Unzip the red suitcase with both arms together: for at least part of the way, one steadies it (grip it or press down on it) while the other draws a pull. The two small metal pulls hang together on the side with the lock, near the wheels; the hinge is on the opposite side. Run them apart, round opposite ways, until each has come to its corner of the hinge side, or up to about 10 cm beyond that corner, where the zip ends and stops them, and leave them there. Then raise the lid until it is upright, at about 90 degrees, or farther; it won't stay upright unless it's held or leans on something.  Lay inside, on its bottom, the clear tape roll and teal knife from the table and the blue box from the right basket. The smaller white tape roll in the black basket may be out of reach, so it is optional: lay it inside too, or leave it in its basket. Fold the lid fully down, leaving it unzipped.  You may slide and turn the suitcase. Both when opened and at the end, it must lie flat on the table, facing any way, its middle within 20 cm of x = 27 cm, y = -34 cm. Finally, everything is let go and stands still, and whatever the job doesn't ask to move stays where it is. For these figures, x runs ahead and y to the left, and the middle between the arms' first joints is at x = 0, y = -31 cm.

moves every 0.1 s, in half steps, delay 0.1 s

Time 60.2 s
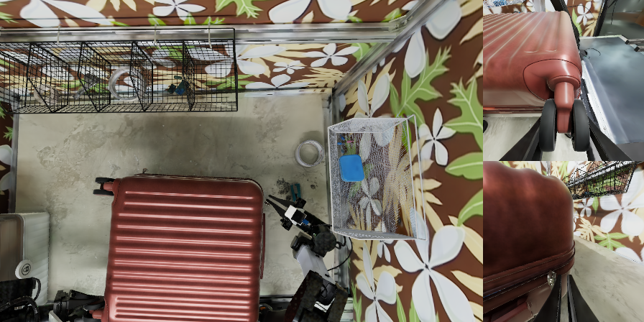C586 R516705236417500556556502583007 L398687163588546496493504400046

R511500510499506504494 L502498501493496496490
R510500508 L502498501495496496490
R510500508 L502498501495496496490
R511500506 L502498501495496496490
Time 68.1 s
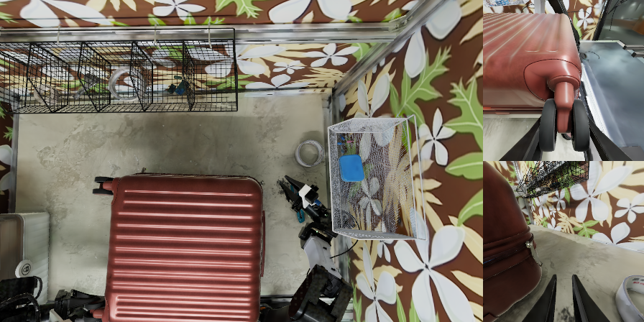C586 R529711249429504570570510570021 L399687163589544495494500400046

R494492494508494496500
R497498497
hold
R501504503
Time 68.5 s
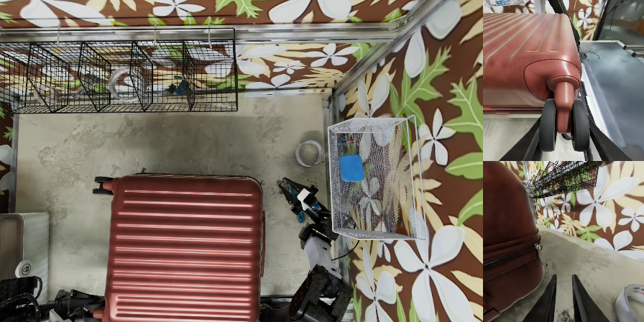C586 R528709248427502568568504573021 L399687163589544495494500400046

R501504503
R501504503
R501504503
R501504503
R501504503
R501504503
R502504501
R516508476496508501500
R532510449496514501500
R529508451496514499500
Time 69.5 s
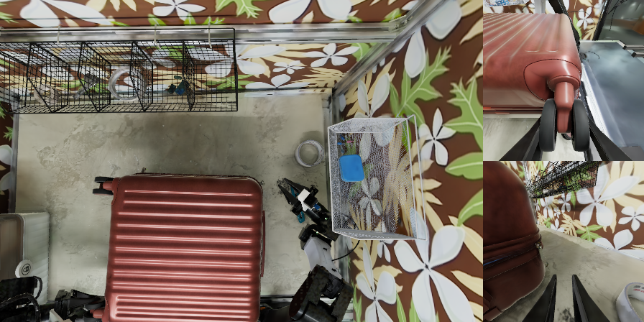C586 R528710246428503569569507572021 L399687163589544495494500400046

R530494447502516494500
R528488442505516491500
R521492442505516491500
R526494435505520491500
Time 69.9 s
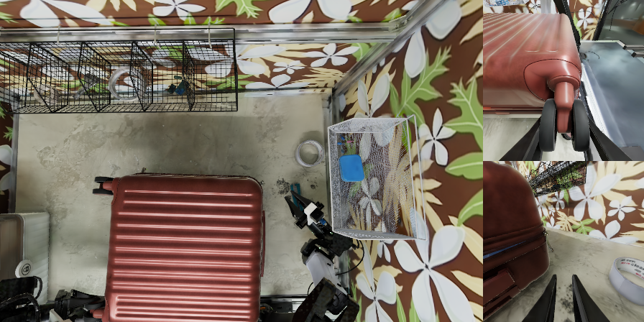C586 R534711237435505576576510564021 L399687163589544495494500400046

R525494430503522491500
R520494433504520489500
R523490432504524487500
R523494430502528488500
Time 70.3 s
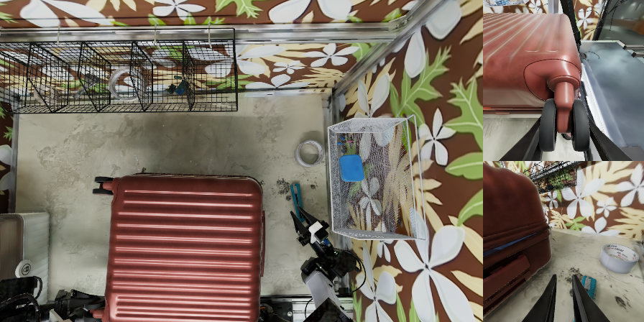C586 R538711225445506583583509554021 L399687163589544495494500400046

R520500435499526491500
R522498446495528490500
R525498456491528489500
R518500464484530491500 L503502499
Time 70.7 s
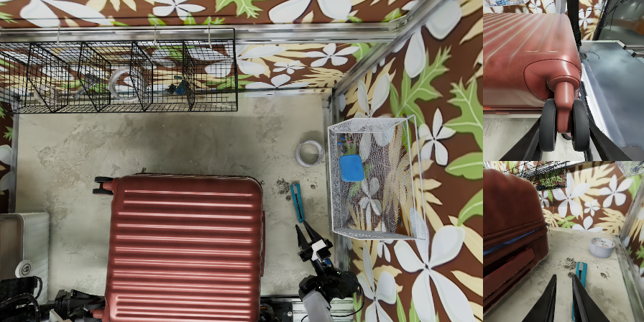C586 R542710216457508590590507543021 L399687163589544495494500400046

R511502472480528491500 L505502497498498499490
R497506484473526493500 L509502499
R491510491468526494500 L515502501499496496490
R480514496464526494500 L520504504502496494490
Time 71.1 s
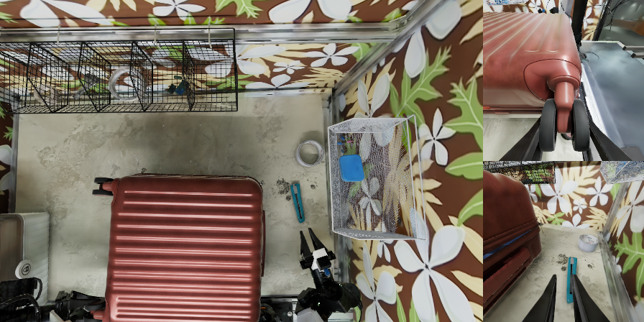C586 R545705211474517595596501527021 L399686162589545495495498400046

R473518499460526495500 L523506512505496491490
R474528496454528493500 L527508520512496489490
R479534493449530489500 L528506528517496487490
R496540494446528486500 L532502538523496482490
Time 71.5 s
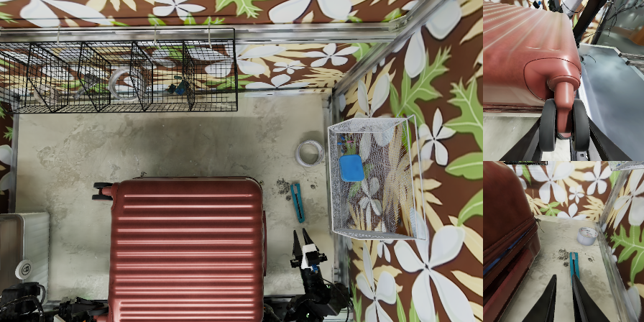C586 R539704212485533593599499516021 L402687158589545493498489401046

R508544496442526483500 L533498547525496481490
R523554499441524482500 L534492551528496478490
R532560500441520482500 L536492550525496475490
R540566507440516484500 L537492548524496472490
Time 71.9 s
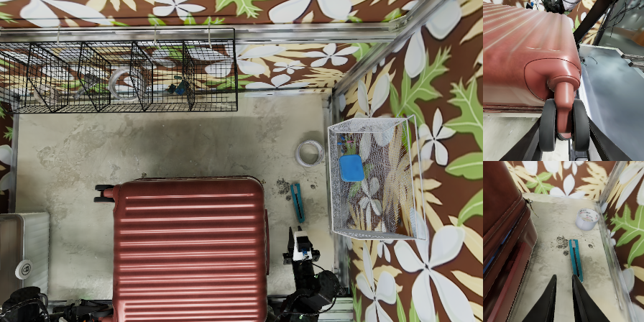C586 R538710213496557582600496507021 L405688157590543496500491400046

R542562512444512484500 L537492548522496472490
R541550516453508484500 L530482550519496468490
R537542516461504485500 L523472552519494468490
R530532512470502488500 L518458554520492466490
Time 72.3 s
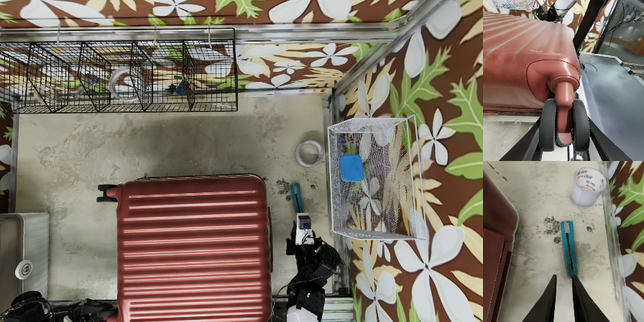C586 R543720215504578563600493502021 L408688157594535497502487401046

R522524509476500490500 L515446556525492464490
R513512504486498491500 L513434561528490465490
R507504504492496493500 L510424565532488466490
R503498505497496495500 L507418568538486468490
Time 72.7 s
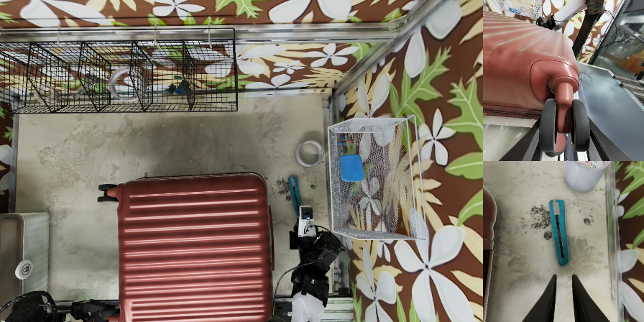C586 R547724216508584553599490501021 L409686157597524497503475403046

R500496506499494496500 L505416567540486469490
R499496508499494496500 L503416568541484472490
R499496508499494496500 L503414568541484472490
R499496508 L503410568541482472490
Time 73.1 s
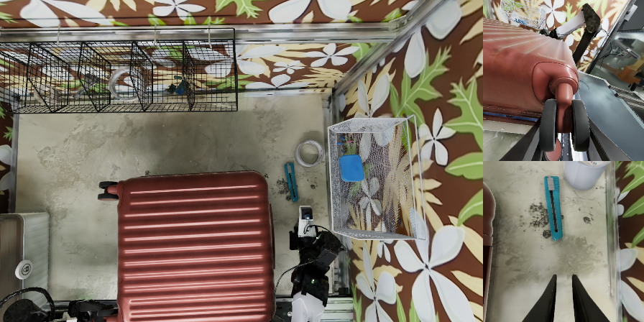C586 R547724215509585552599489502021 L410682158599516498503469405046

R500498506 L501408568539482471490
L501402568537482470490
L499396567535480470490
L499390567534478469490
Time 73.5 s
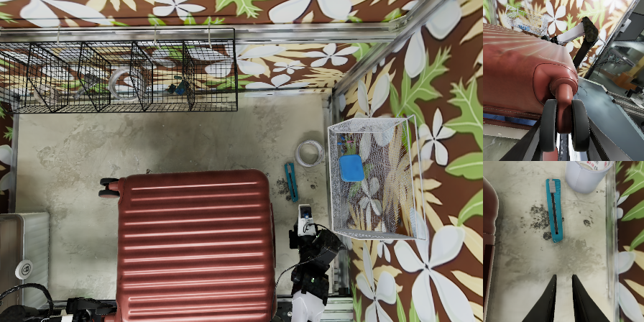C586 R547724216509585552599488504021 L410679161599510499502465406046

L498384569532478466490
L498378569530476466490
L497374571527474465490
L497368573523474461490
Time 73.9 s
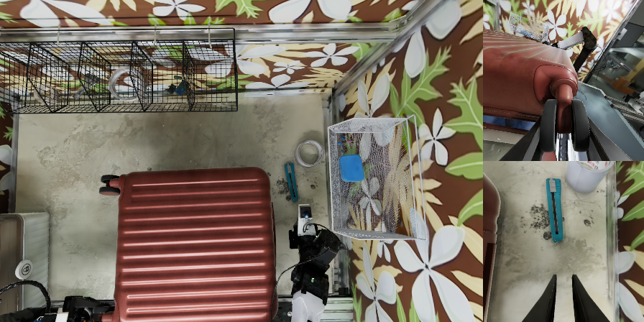C586 R547724216509585552599488504021 L411675163600506500502463407046

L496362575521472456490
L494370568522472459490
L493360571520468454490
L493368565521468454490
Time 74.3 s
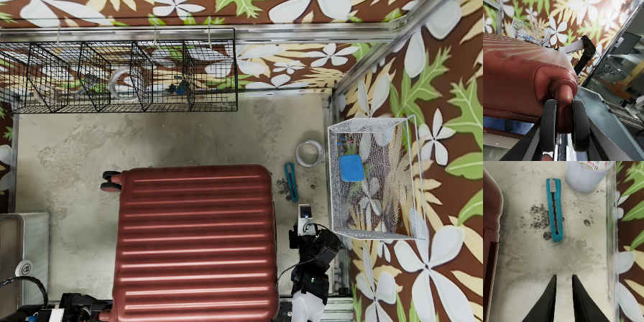C586 R547724216509585552599488504021 L411671166600502500501460409046

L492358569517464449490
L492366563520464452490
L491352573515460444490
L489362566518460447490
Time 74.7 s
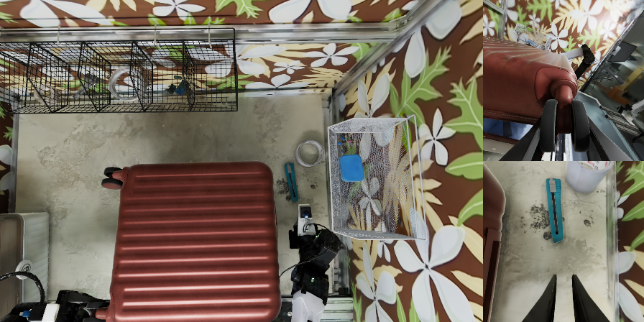C586 R547724216509585552599488504021 L412666170600498501500455411046

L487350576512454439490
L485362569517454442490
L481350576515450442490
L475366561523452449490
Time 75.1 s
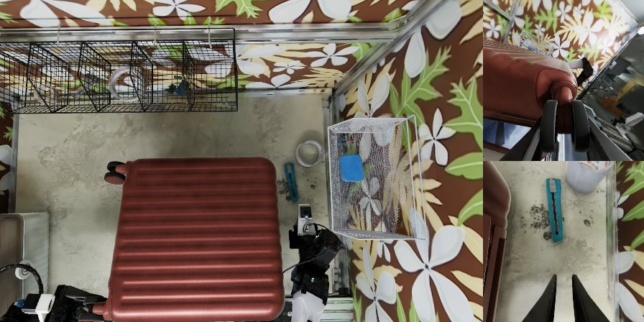C586 R547724216509585552599488504021 L413659175599491505500445416046

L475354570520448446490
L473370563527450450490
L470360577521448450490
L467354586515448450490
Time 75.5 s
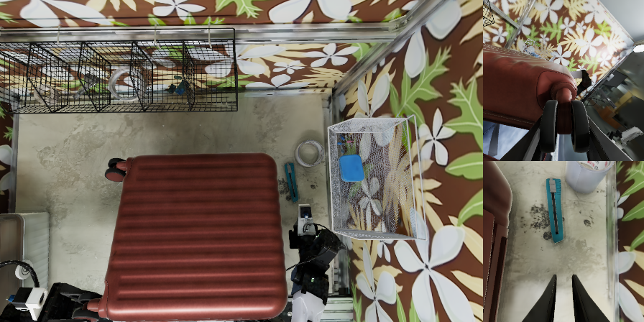C586 R547724216509585552599488504021 L414652179598486511500439421046

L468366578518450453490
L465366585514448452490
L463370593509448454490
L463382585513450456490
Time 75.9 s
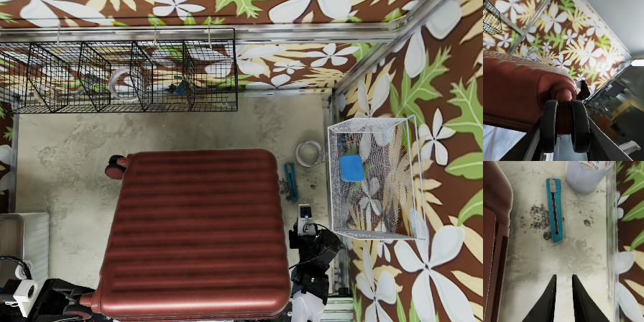C586 R547724216509585552599488504021 L414644185597482517501433426046

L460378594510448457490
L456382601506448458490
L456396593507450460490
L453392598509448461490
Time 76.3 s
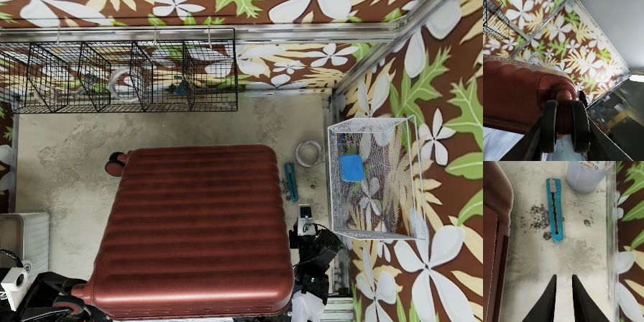C586 R547724216509585552599488504021 L415636193595481523501426433046

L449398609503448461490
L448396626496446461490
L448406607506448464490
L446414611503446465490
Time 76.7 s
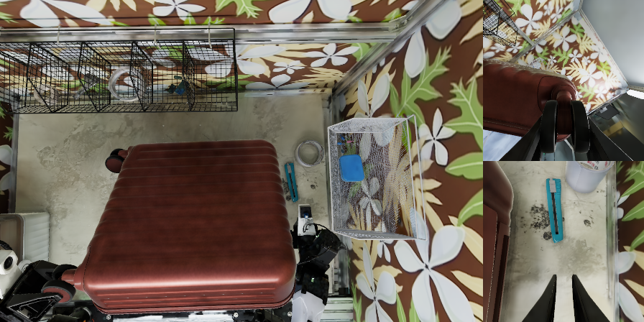C586 R547724216509585552599488504021 L415628202594480529501419441046

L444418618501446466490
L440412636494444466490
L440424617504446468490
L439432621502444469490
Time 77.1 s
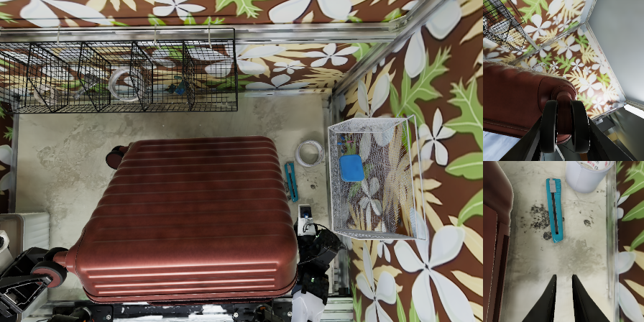C586 R547724216509585552599488504021 L414622211592482535501412452046

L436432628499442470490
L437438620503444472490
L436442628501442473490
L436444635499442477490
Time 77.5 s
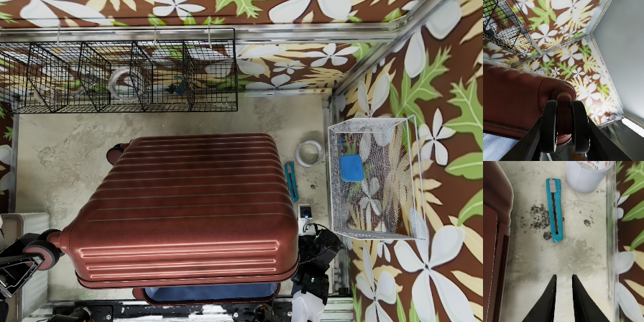C586 R547724216509585552599488504021 L414618220590483540500408461046

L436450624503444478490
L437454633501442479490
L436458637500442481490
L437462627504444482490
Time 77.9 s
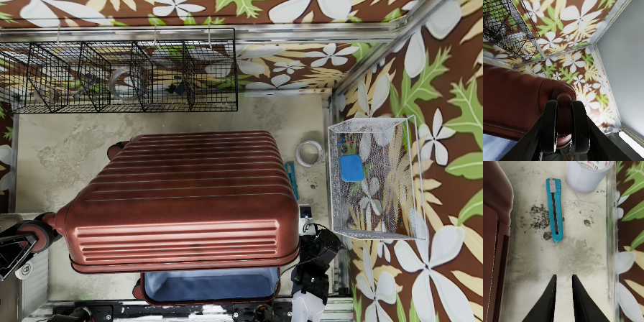C586 R547724216509585552599488504021 L414615229588487545500404471046

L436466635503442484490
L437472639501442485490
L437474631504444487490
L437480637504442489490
